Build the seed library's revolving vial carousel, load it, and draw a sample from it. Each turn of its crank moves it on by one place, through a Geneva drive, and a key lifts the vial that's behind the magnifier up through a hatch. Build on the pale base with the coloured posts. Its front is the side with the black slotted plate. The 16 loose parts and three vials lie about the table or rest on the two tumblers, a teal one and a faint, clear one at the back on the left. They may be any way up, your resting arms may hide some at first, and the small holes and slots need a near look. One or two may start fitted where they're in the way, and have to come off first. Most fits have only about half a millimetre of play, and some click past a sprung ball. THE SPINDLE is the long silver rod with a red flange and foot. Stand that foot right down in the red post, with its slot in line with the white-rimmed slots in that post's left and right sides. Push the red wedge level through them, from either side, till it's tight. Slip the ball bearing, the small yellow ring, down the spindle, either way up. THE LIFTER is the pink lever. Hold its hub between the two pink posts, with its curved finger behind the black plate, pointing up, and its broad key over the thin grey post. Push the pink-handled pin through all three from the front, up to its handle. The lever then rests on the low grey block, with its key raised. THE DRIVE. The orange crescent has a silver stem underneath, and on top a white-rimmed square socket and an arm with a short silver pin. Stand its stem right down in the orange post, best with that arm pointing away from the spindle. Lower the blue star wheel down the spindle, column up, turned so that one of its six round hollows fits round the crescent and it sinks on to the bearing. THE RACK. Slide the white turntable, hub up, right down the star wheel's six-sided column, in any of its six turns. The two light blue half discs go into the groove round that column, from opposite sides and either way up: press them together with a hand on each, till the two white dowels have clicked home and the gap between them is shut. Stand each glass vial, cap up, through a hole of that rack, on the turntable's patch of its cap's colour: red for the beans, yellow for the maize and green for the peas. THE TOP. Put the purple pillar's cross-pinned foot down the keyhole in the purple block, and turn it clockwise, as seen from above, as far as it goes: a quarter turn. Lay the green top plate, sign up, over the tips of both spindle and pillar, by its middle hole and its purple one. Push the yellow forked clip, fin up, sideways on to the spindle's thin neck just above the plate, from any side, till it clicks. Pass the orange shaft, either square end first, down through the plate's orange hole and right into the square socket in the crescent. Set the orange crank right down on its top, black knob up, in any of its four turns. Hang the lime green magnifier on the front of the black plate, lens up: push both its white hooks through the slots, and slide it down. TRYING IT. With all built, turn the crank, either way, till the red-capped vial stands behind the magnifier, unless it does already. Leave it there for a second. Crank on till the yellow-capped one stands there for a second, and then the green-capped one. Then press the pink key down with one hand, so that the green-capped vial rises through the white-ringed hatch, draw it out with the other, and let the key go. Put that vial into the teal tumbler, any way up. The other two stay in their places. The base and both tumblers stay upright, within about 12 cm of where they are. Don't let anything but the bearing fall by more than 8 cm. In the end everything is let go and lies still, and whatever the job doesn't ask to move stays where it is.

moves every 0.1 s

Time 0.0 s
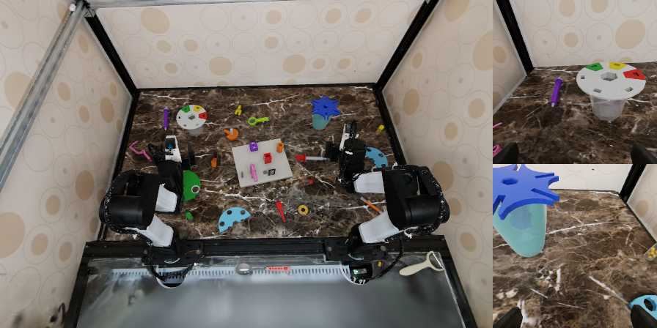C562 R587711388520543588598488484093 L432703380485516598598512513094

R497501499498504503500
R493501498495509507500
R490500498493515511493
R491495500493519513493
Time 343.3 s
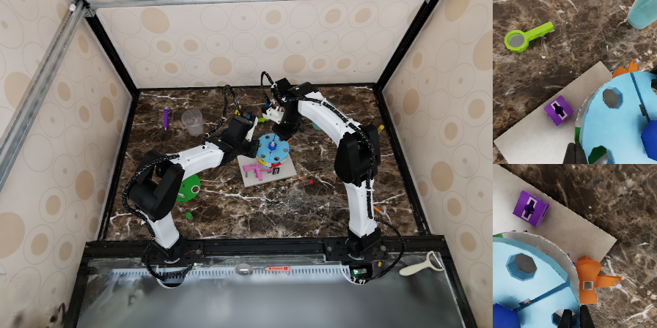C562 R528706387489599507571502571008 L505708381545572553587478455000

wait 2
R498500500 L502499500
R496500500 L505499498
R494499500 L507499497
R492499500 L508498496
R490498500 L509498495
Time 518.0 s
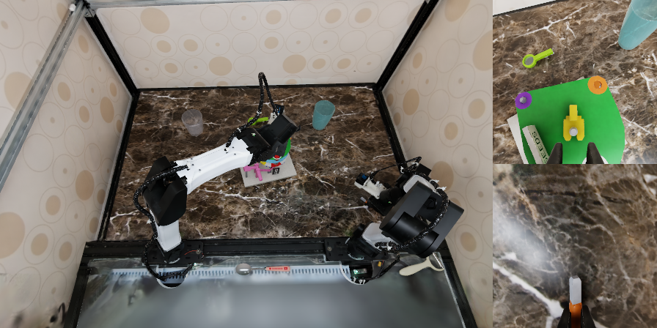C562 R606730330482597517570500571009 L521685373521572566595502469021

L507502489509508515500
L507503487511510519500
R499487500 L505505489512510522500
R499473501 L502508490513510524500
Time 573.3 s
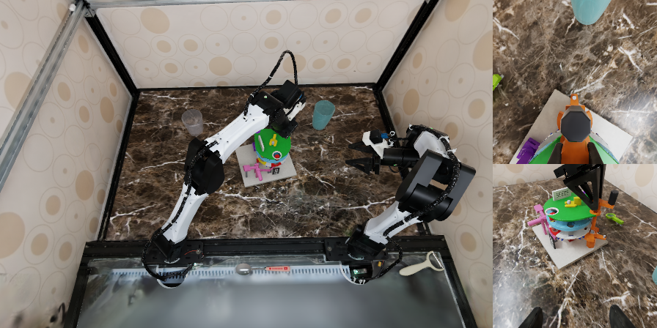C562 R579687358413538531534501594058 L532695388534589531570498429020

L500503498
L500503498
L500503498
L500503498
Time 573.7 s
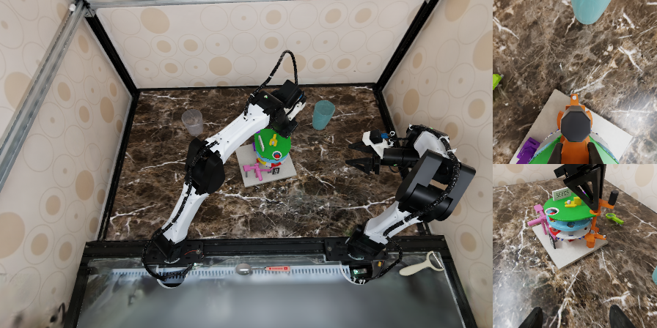C562 R579687358413538531534501594058 L532695388534589531570498429020

L500503498
L500503499
L499503499
L499503499
L499503499
L499502499
L499502499
L499503499
L499502499
L499502499
L499502499
L499502499
L499502499
L499502499
L499502499
L499502499500500501514
L499502499500500501514
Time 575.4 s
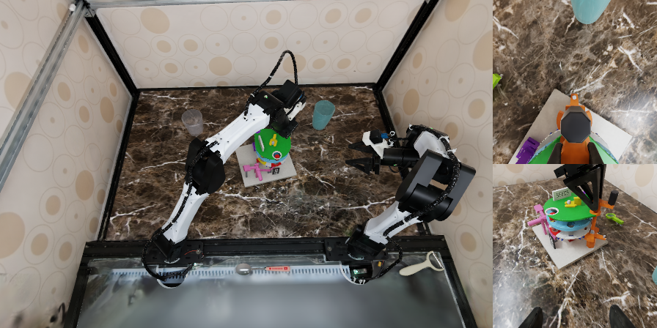C562 R579687358413538531534501594058 L532695387533590530570498429026

L499502499500500500512
L502497501
L504490503503500497500
L503488503503500497500
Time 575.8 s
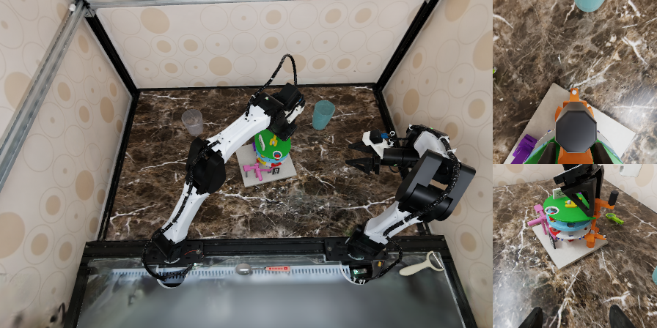C562 R579687358413538531534501594058 L531698387531591528570498429032

L503489503503500497500
L503489503503500497500
L503490502502500498500
L502490502
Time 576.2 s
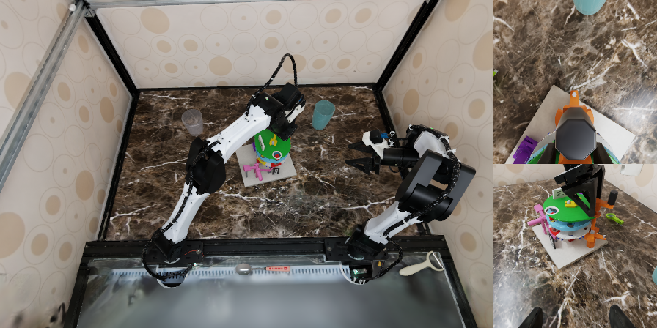C562 R579687358413538531534501594058 L532698387532590528570498429032

L502490501
L502490501
L501492501
L500495500
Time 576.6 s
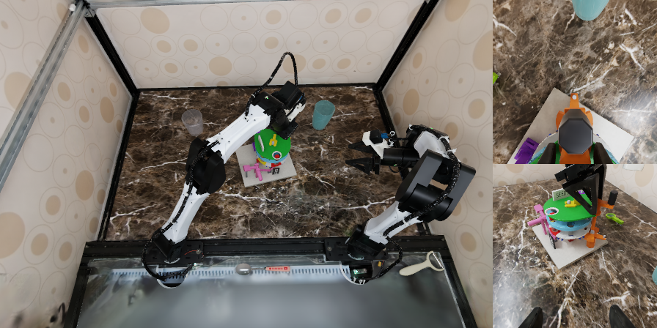C562 R579687358413538531534501594058 L532696388533590530570498429032

L499497499
L499499499
hold
hold
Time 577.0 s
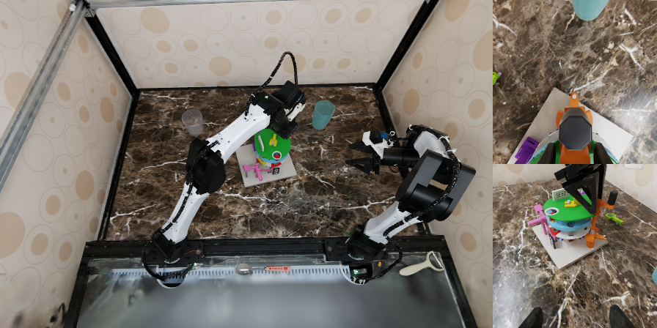C562 R579687358413538531534501594058 L532696387533590530570498429032

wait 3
L498491498502500499500
L496482496503500498500
L491468491501500499500
L486457488
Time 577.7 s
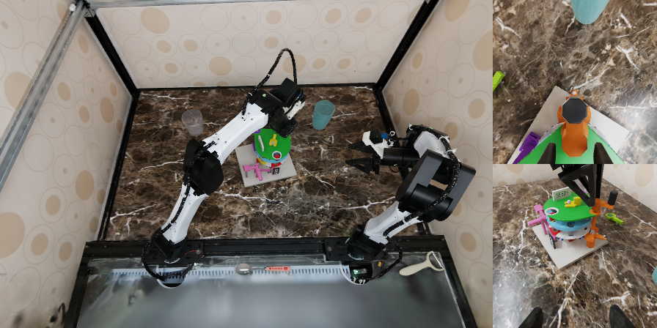C562 R579687358413538531534501594058 L531690386534589531570498429032

L478463500501502497509
L470474511503504494509
L463483522504505492505
L464492531506506491508
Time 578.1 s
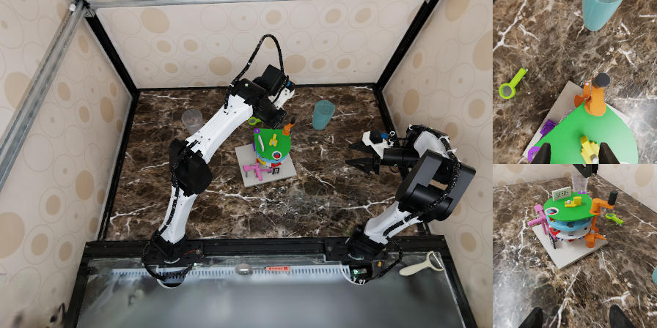C562 R579687358413538531534501594058 L520680389539586533570495429042

L473496535508508489508
L479498533509509488500
L488498525508509490500
L487495525509509489509
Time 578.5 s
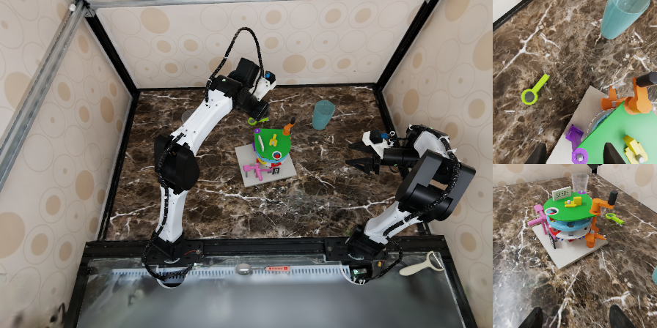C562 R579687358413538531534501594058 L510681398546582535569493428048

L485493528510510488509
L479495530510510487505
L482495527509508489500
L485503524509509489509
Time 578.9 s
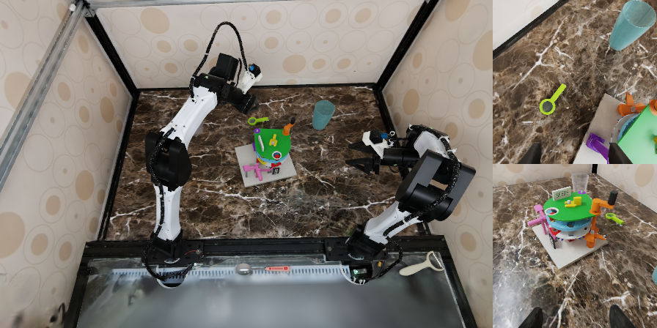C562 R579687358413538531534501594058 L501680408556574538565490425058

L487510523510510488509
L485519524510511487505
L489513520509509489500
L493518518509507492500
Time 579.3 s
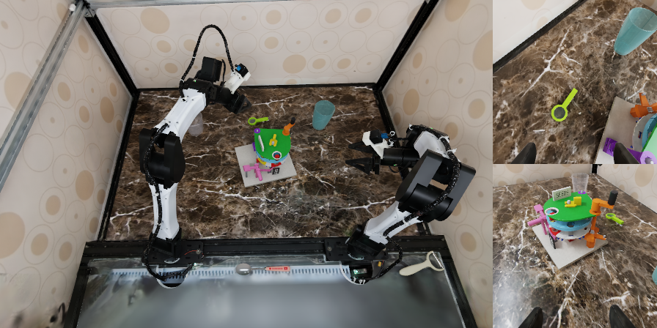C562 R579687358413538531534501594058 L494684415564566540561488421065

L499530515507507494500
L500546512504507496500
L500542511503506497500
L499549510502504498500
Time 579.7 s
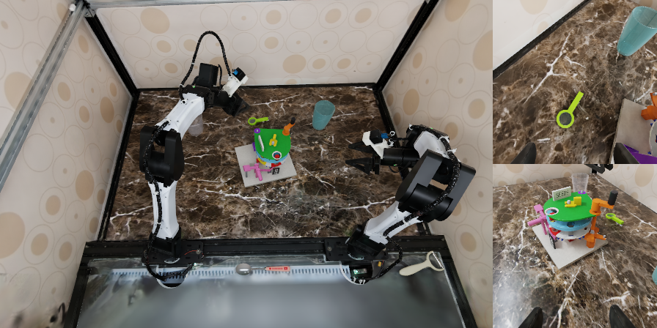C562 R579687358413538531534501594058 L493691417568562540558490419065

L499555508502504498500
L501559505502504498500
L502552505501504498500
L501547505502503498500
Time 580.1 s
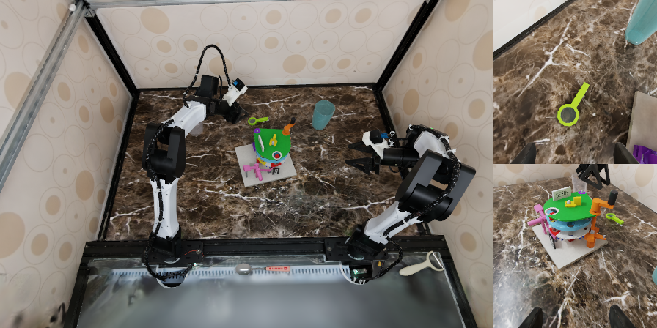C562 R579687358413538531534501594058 L493703418568562539557489418065

L501540505503503498500
L500538503502503498500
L500538502501503498500
L500536501500503499500
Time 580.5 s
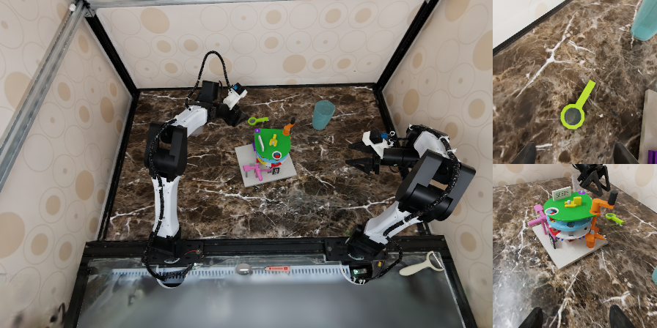C562 R579687358413538531534501594058 L493709419569560540556490418065

L500531499500503499500
L500529498500503499500
L500529498500503499500
L499531498499503499500
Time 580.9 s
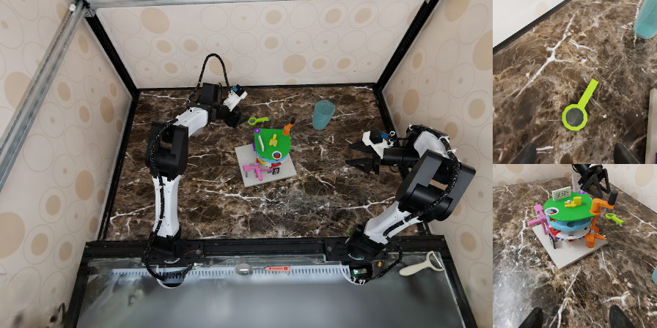C562 R579687358413538531534501594058 L493711420570559541556491418065

L499533497499503499500
L499534496498503499500
L499532496498503499500
L500528496
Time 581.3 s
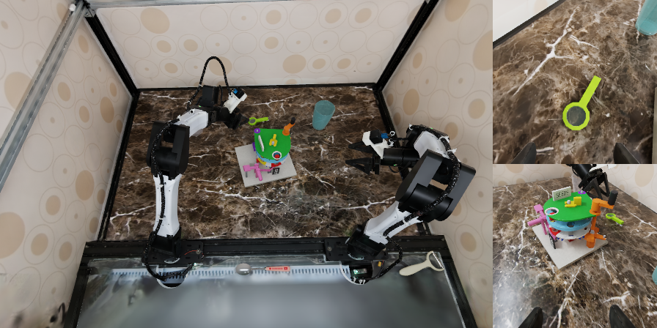C562 R579687358413538531534501594058 L493714420570559541556491418065

L499525496
L499523495
L499523495
L499524495
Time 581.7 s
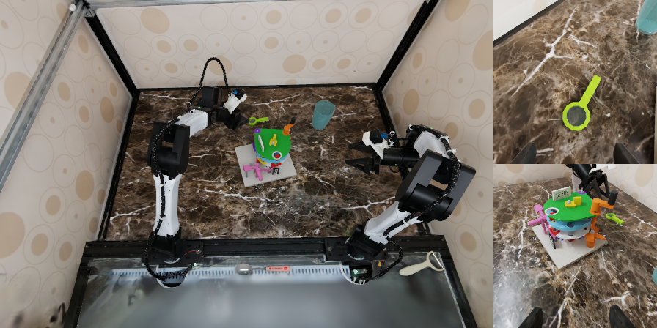C562 R579687358413538531534501594058 L493716420571558540555491417065

L499521496
L500514497
L501503499
L501497500
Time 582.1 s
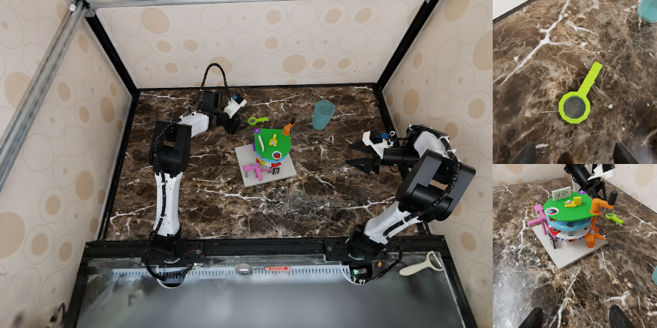C562 R579687358413538531534501594058 L492721419571559538554489416065

L501496501
L500497500
L500498500
L500498500
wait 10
L508506504503498503500
L515512508506497505500
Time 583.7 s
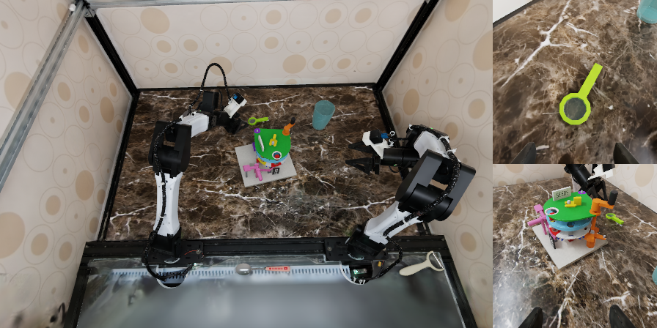C562 R579687358413538531534501594058 L493721420571559539554491416065

L515514509507496505500
L517518510506497504500
L514523511503497503500
L510525512501497503500
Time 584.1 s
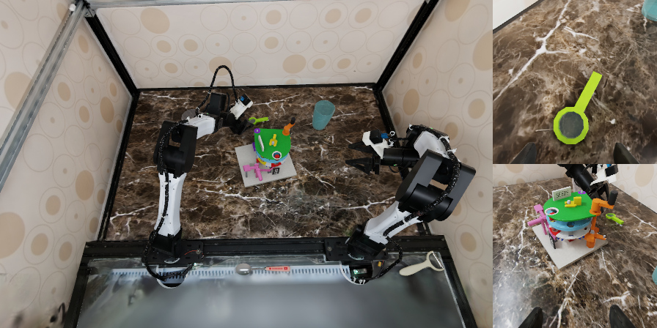C562 R579687358413538531534501594058 L498724421568560542554496416065

L509519513501497502500
L510510514503497501500
L510505514503498500500
L510506513503498500500
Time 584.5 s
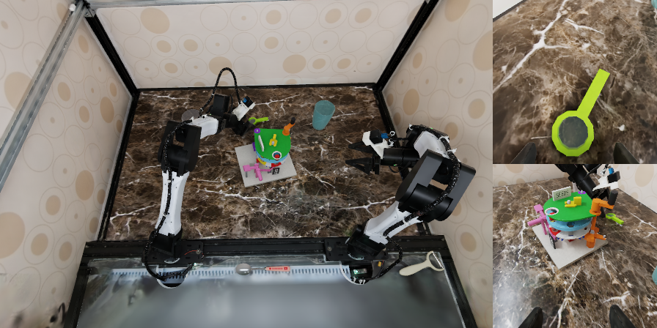C562 R579687358413538531534501594058 L499727423568560543555497417065

L508507511502498500500
L507510509
L508511509
L507509509
